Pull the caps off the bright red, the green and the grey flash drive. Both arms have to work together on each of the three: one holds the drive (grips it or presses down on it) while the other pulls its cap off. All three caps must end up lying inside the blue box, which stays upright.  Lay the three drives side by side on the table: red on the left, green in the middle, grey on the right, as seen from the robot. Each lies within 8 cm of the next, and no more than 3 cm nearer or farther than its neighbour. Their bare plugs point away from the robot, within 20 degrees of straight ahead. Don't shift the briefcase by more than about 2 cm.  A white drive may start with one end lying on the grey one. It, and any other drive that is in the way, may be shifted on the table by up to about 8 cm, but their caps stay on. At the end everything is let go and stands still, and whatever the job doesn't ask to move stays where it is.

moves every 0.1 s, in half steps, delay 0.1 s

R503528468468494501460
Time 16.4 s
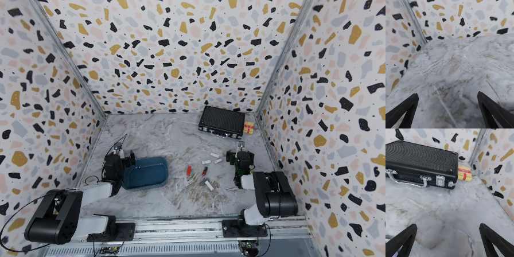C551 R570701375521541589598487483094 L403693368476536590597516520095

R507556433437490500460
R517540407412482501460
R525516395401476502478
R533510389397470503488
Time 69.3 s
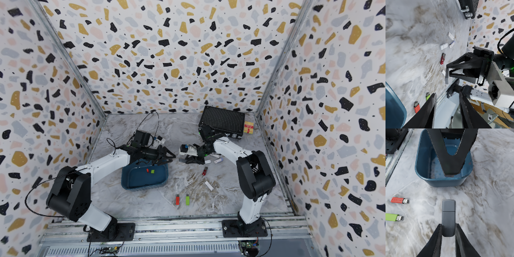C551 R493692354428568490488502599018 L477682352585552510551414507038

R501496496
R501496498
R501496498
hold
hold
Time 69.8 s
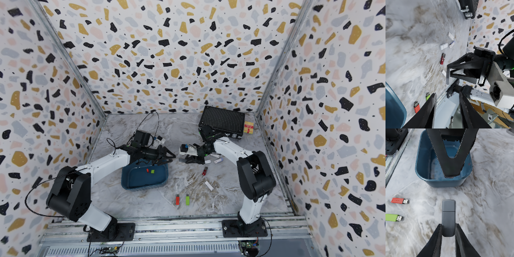C551 R493692354427568490488502599018 L477682352585552510551414507038

R502502499
R502504499
R502504499
R502504499
R502504499
R502504499
R502504499
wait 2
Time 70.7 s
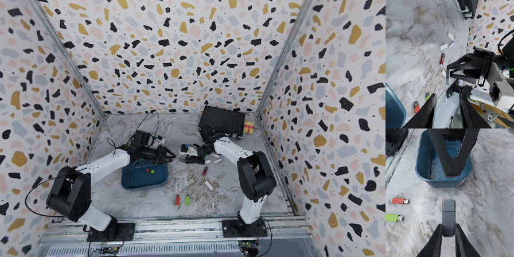C551 R494692354427568490488502599018 L477682352585552510551414507038

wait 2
L509502505504498499500
L518504511506498500500
L528508512508498500500
L532512511506498500500
L532516511
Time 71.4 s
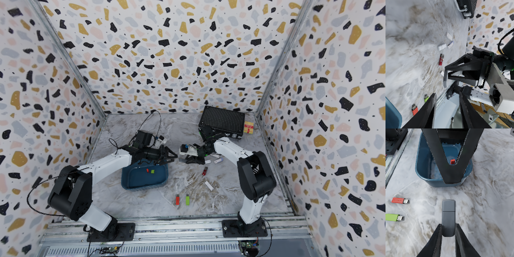C551 R494692354428568490489502599018 L481682353585551510551414505038

L528518510
L522522509502496501500
L515524506
L508524502498498501500
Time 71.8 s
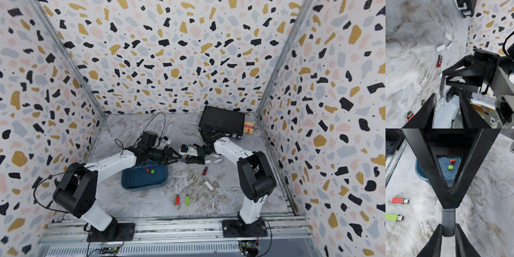C551 R494692354428568490489502599018 L485684353586551510551414505038

L502524499497498503500
L501520496
L499516496
L499514498
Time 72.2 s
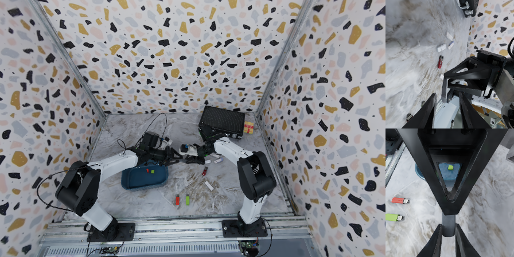C551 R494692354428568490489502599018 L486686353585551509551414506038

L496514499
L498514499
L496514499
L496514499
L497512497
L499508498
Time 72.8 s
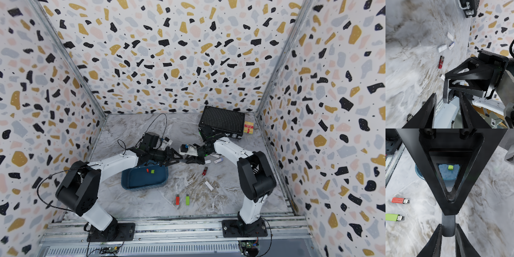C551 R494692354428568490489502599018 L486687353585552510552415506038

hold
hold
hold
L501502498498500499462
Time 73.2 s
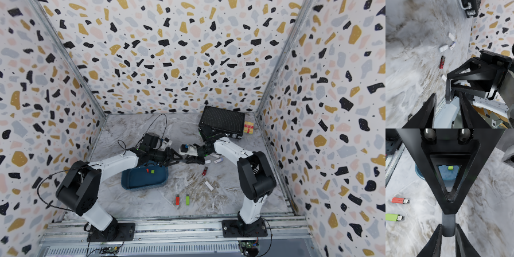C551 R494692354428568490489502599018 L486687353585552510552415506038

L501500498498500499462
L500500500498500499483
hold
hold
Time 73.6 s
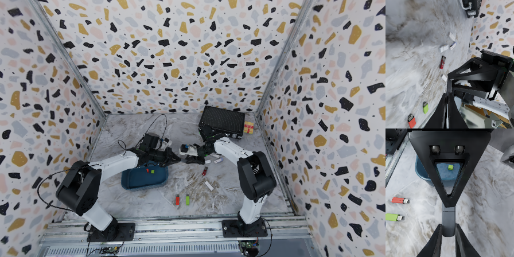C551 R494692354428568490489502599018 L486688353585552510552415507005

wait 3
L499498496
L496500493498502499496
L489496488496502501496
L481494486494502500496
L472488481494504500496
L462482481494504500496
L458474488499502502496
R501500504 L456466495506498502496
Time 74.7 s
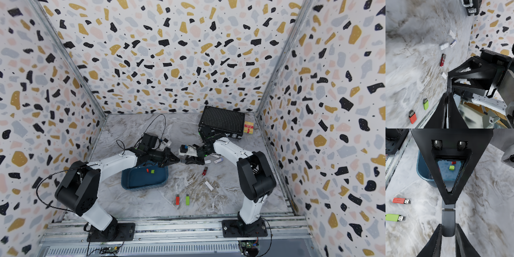C551 R493692353428569490488502599018 L483686352585552508551414509005

R501498504 L467472499506498502496
L480476498506500500496
L488480497
L492480498507500498496
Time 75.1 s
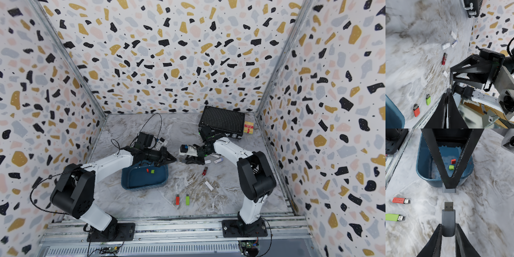C551 R493692354428569490488502599018 L480686352584553508552415509005

L492478500507500498496
L492478500507500498496
L494482500
L496490499
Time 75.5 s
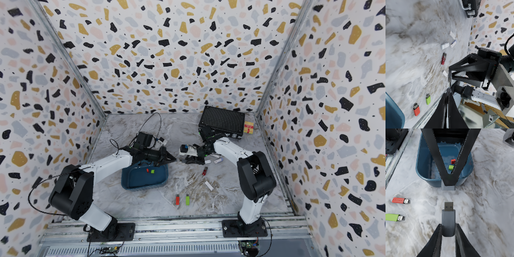C551 R493692354428569490488502599018 L479683352585552510551415507005

hold
hold
hold
R520516495498520479490 L471514493504500514496
R541532489498540458490 L442526485511498526496
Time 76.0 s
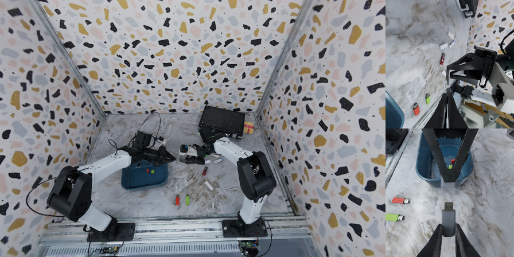C551 R494692354428569491490502599018 L478683351585552510552415506005

R562538453486574440490 L404524493539500538496
R571538421479598431490 L382520503566506546496
R573532401475618434490 L388528528589510551496
R578528398478632439490 L402542544603514555496
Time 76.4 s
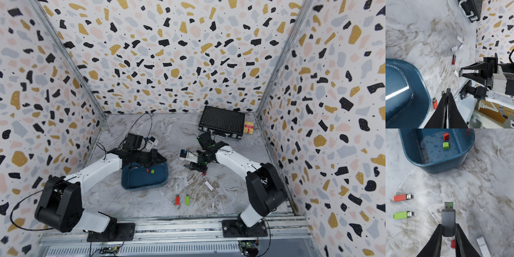C551 R501694342450586507525506597018 L462684351575561524565425485005

R580530398486642448490 L443568538590518547496
R579528400494648457490 L473580536576518539496
R559536407502648473490 L495580524550516523496
R540542414510650488490 L506578516528512510496
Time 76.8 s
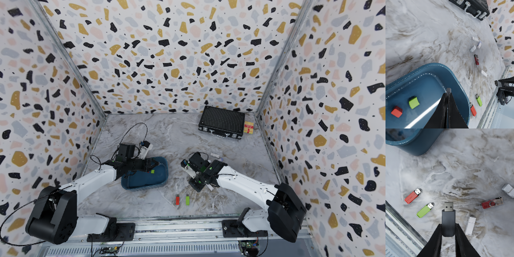C551 R506696322478595522574502567018 L455698351567564538574448457005

R515568427509640498490 L506572508511506505496
R495590438506630508490 L504568501503504505496
R497600462502598507490 L503550497498502506496
R503596482500566506490 L502544492494502505496
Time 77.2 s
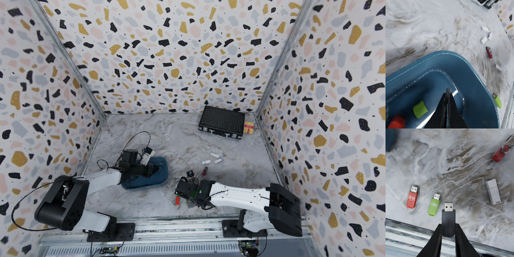C551 R504708308494596528598501521018 L454709350566566536574450455005

R516562501504540501490 L504528495
R526542505506522493490 L502522499
R524528505505512489490 L504514501
R526522505506506487490 L504512501
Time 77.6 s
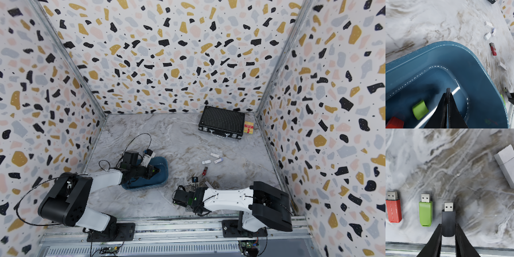C551 R505714307496596527600503505018 L454711349566567535574450456005

R523516507505504489490 L504514501
R523514507507502490490 L504514501
R521514506507502490490 L504512501
R521514506507502490490 L502506501
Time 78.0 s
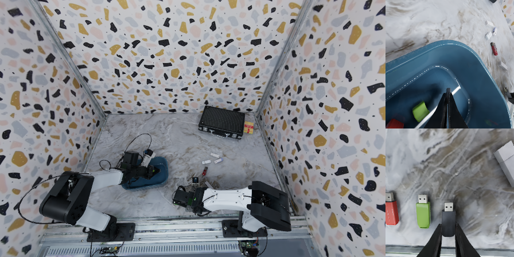C551 R506715307496596527600503504018 L454712349566567534574450456005

R519510508507502490490
R515508506505500491490
R509504505504500495490
R506502502
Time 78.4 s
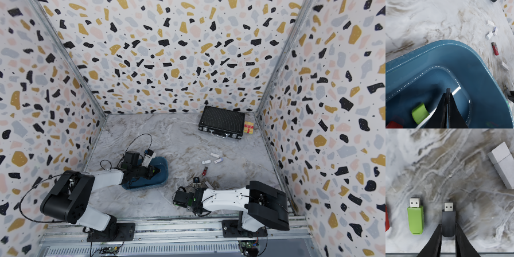C551 R507716308500596529600499503018 L454712349565567535575451456005

hold
hold
hold
hold
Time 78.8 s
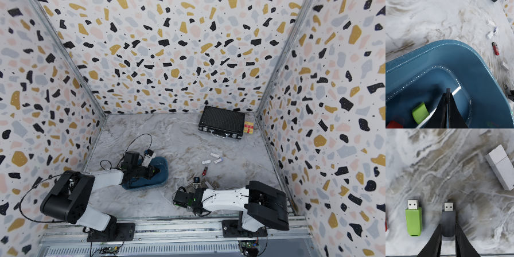C551 R508716308500595530600499503018 L454712349565567535575451456005

R501500498498500499516 L501500498500500500523
R501500498498500499516 L501500498500500500523
R501500498500500500514 L500500500500500500517
hold
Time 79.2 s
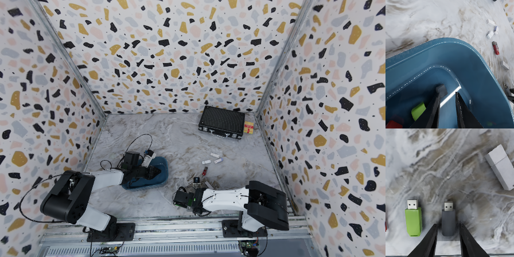C551 R508716308501595530600498503032 L454713349565568535575451456026

hold
hold
R500484500
R500470500
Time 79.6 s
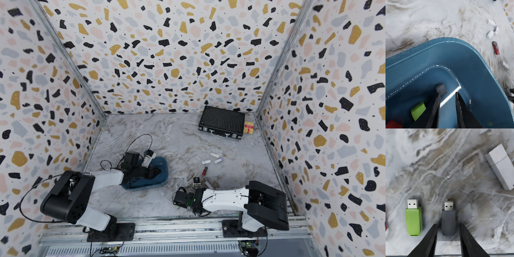C551 R508716308501595530600498503032 L454713349565568535575451456026

R498442499 L499480502
R491414502 L499462502
R489398503502500507500 L501426502
R496398501 L502392507
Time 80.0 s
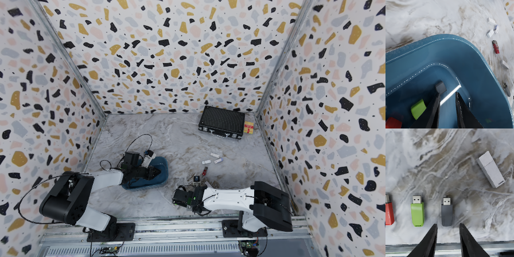C551 R507707308500595530600499503032 L454710348565568534575450456026

R504422499 L502376507
R509442498 L501384498
R509464496 L498420487491500502500
R504474499 L497450480487500502500
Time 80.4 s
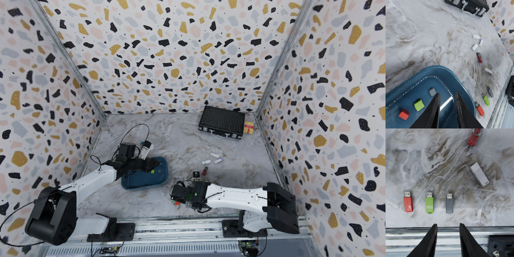C551 R508699308502596529600497503032 L455691352566565538574452453026

R499480502 L495476480487500502500
R493480502500498506500 L498486485491498502500
R491478504502498507500 L500486492
R489478503502500509500 L501482498
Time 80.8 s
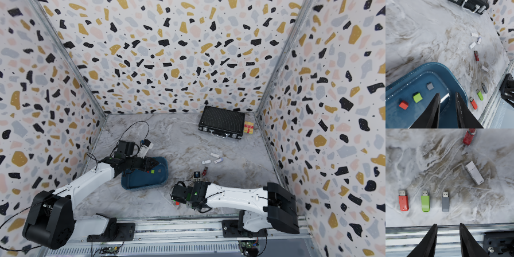C551 R509699308504596529600495503032 L454690349565568534575451456026

R491482504502500507500 L500480500
R495490503 L500480500
L501480502
L501484504
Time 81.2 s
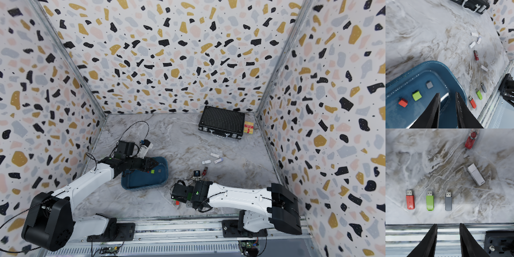C551 R508696308501595530600498503032 L454689349565568535575451456026

L501492502
hold
hold
hold
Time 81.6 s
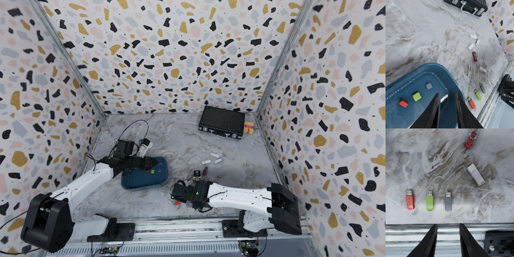C551 R508696308501595530600498503032 L454688349565568535575451456026

hold
hold
hold
hold
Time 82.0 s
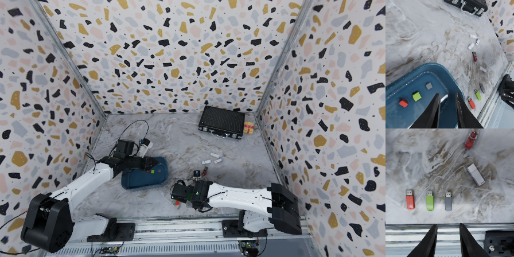C551 R508696308501595530600498503032 L455688349565568535575451456026

hold
hold
hold
hold
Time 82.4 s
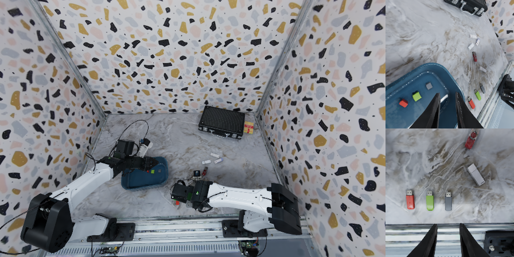C551 R508696308501595530600498503032 L455688349565568535575451456026

hold
hold
hold
hold
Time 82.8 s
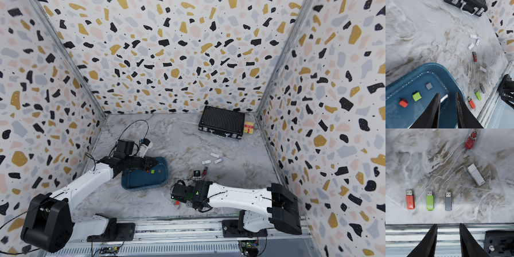C551 R508696308501595530600498503032 L455688349565568535575451456026

done
